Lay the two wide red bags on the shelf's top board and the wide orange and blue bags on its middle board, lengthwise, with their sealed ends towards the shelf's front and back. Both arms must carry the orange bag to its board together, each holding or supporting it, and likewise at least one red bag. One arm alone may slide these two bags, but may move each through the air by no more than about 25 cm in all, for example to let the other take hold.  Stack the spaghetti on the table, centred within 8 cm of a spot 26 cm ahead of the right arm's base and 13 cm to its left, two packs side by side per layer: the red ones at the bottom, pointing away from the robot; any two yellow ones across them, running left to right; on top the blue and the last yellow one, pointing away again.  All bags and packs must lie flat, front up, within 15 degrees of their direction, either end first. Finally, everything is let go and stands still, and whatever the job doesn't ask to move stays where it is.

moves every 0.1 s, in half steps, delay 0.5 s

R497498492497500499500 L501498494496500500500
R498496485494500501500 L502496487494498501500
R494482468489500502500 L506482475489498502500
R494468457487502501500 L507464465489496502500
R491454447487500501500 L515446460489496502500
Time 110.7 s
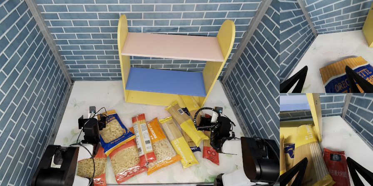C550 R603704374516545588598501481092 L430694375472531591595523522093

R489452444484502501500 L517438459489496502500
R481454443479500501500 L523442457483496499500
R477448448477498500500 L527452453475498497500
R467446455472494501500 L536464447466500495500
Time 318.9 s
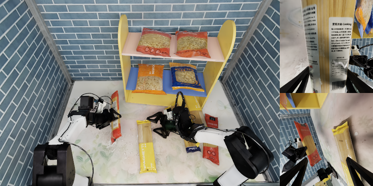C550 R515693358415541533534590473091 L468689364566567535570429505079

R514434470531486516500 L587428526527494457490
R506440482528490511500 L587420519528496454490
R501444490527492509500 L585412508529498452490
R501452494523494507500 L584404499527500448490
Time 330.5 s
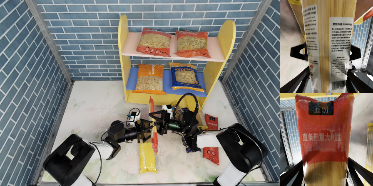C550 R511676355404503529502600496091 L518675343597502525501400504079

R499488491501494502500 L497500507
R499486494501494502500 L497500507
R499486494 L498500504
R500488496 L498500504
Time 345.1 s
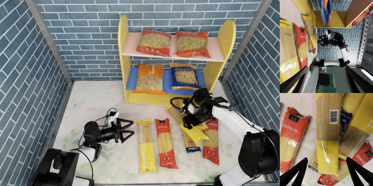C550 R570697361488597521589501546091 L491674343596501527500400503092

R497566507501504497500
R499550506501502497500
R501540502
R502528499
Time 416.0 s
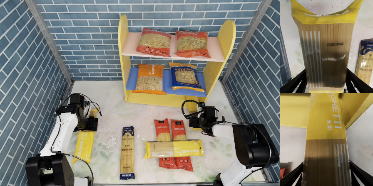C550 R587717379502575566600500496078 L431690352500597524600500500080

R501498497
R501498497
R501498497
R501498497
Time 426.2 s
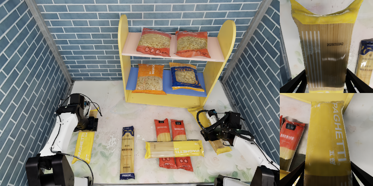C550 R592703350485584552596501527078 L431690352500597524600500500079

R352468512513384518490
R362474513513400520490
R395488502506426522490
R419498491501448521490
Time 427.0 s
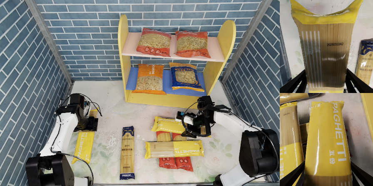C550 R556702354447584510519501598078 L431690352500597524600500500079

R470476486498494520490
R470474486497494521490
R470476486497494521490
R470474486497494521490
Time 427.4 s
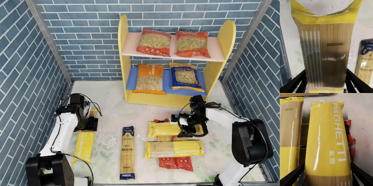C550 R551706354446584501504501600078 L431690352500597524600500500079

R471476487498496520490
R475478490499496517490
R480482491500498514490
R487484494499498510490
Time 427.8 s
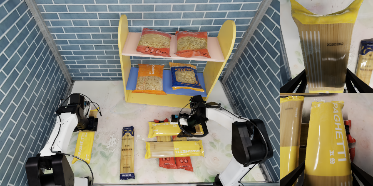C550 R551706354446584501503500600078 L431690352500597524600500500079

R492488495500500507490
R498492497
R501494497
R501496497
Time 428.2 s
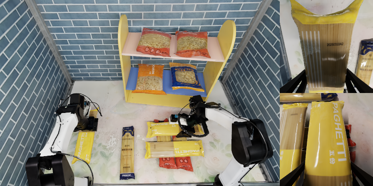C550 R549705353442581500501501600078 L431690352500597524600500500079

hold
hold
R503504498
R503504498
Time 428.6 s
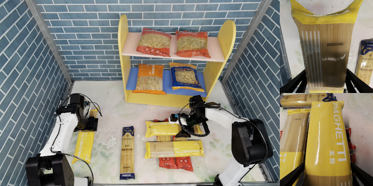C550 R547704353439579499501502600078 L431690352500597524600500500079

hold
hold
R501506502
R502510503
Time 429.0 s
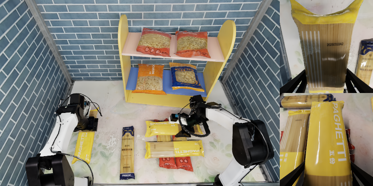C550 R547703353438579500501501600078 L431690352500597524600500500079

R501520506502500499490
R501528509504500500490
R501538506
R500542504499500498490
R502538503
R501534506
R502530503
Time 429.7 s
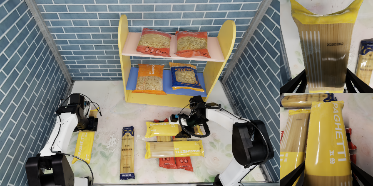C550 R547704352438579500501501600078 L431690352500597524600500500079

R502526503
R502524503
R502522503
R502522503
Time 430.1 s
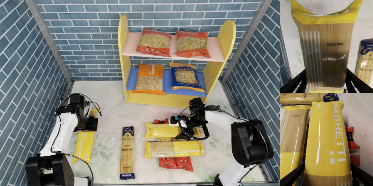C550 R547707352438579500501500600078 L431690352500597524600500500079

R501522502
R503518501
R501510502
R501504502
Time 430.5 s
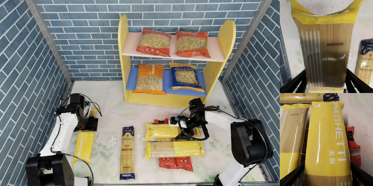C550 R547708352438579501501500600078 L431690352500597524600500500079

hold
hold
hold
hold
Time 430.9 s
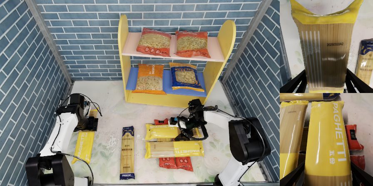C550 R547710352438579499501502600078 L431690352500597524600500500079

R503504501
R503504501
R503506501499500498514
R502508499499500498514
R502508499499500498510
R503510498
R505504497500502496500
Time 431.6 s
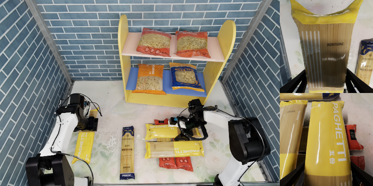C550 R547710352438579499501501600078 L431690352500597524600500500079

R505496497502502496500
R506476499510502496500
R506458499518502498500
R506436499525502499500
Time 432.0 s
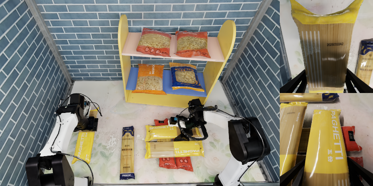C550 R547710353437578500500500600090 L431690352500597524600500500079

R506426499528502499500
R496436500520520497500
R487452501510536494500
R466484491488568489500
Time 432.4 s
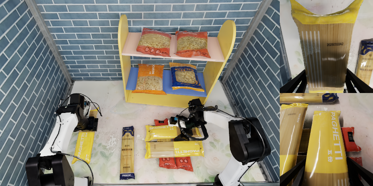C550 R546708353436577501500498600090 L431690352500597524600500500079

R457504491473598484500
R443516488468614482500
R440514495472624482500
R436512495475626483500
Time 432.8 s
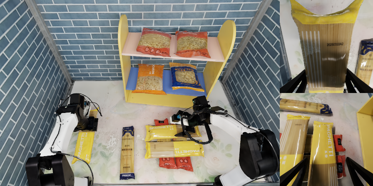C550 R545696353434574514503484599090 L431690352500597524600500500079

R436506492478626483500
R433502494478624480500
R434502489479622478500
R442504482479618473500
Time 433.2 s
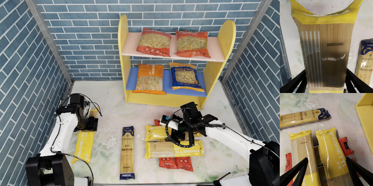C550 R532695345444580522531496595090 L431690352500597524600500500079

R448506473481616469500
R443504476484608470500
R436502481489600471500
R432512488498580478500
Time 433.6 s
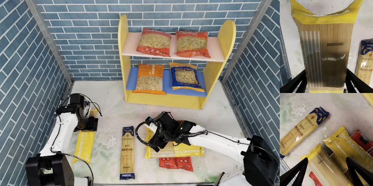C550 R515697337464589528570506571090 L431690352500597524600500500079

R432522493503564482500
R463530497507544481500
R483530503510530482500
R512518511513518483500
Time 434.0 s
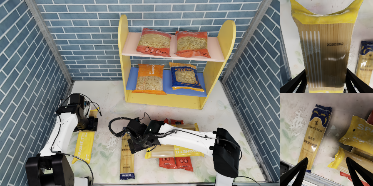C550 R496698331486596523594507532090 L431690352500597524600500500079

R519506519515512486500
R518498522517508489500
R515498521517506489500
R515498521517506489500
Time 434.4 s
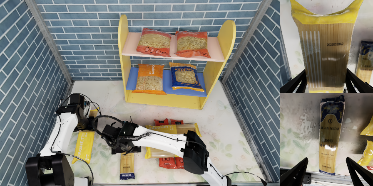C550 R480701327494598519600505506090 L431690352500597524600500500079

R515496521517504489500
R514498522517504489500
R510498520515502493500
R508500516511502495500
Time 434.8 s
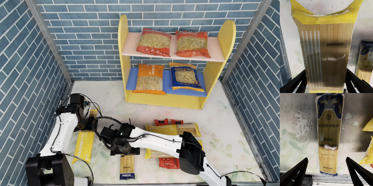C550 R480703326497598517600503502090 L431690352500597524600500500079

R505502511507500496500
R504502507
R501504502
hold
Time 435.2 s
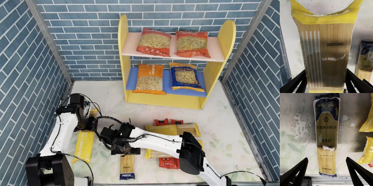C550 R481703327500598521600500500090 L431690352500597524600500500079

hold
hold
R495506496
R491512494501500502500
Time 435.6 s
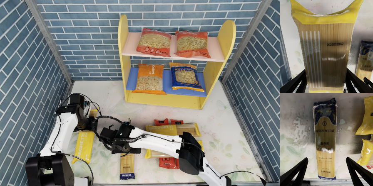C550 R482703329502597525600498499090 L431690352500597524600500500079

R484530493500500504500
R480544494503500508500
R487564501
R493576507501500502500
R496570512501502502500
R500562514500502500500
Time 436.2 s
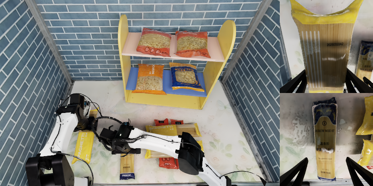C550 R482704329502597525600498500090 L431690352500597524600500500079

R504546514
R504534514
R504522510
R505516508
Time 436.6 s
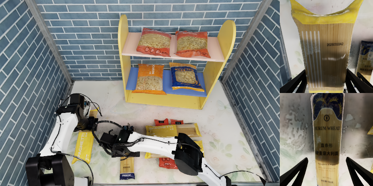C550 R481712328501597525600499500090 L431690352500597524600500500079

R507514507
R509514506
R509512506499500498492
R509512506499500498492
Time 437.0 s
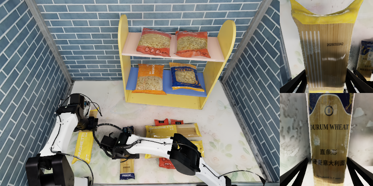C550 R480718328502597525600498500090 L431690352500597524600500500079

R509508504499500498484
R511506503498500497484
R510506501496500498484
R510504501496500498484
R510504501496500498492
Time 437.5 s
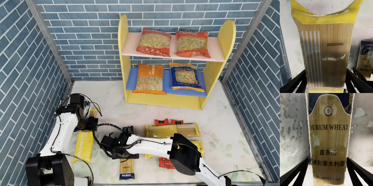C550 R480718328501597526600499500085 L431690352500597524600500500079

R510504501496500498492
R510504501496502498492
R510504501
R510504501
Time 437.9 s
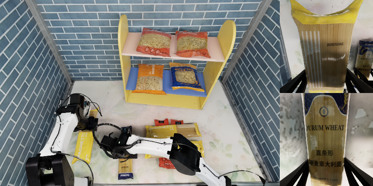C550 R480718329500596526600500500075 L431690352500597524600500500079

R510504501
R510504501
R510504501
R516492499497500495490
R522482498496500493490
R531452497495500492490
R542422495494500490490
R547390499496500493490
R539360506499500503490
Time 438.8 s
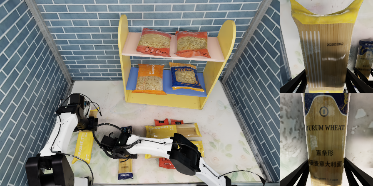C550 R480718329500596526600500500075 L431690352500597524600500500079

R554352516503500512490
R566346523505498520490
R601366529508496521490
R624396534507494519490
